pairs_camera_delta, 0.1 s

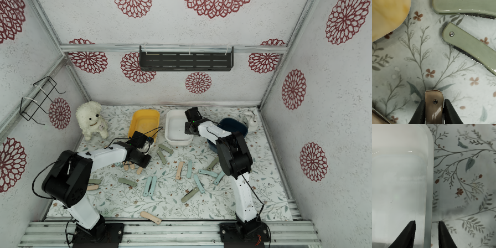R 40 28 1041, -7 7 100, 100 5 7, 31. L -213 196 943, 15 37 92, 89 36 -29, 22. Camera 879, 1 -64 -77

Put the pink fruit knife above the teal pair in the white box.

R: position x=+12 y=-20 z=-60 rotation rx=+0.8 ry=+1.7 rz=+2.9 grip=+1 | L: position x=+22 y=-41 z=-21 rotation rx=+0.9 ry=+0.7 rz=-3.0 grip=-22
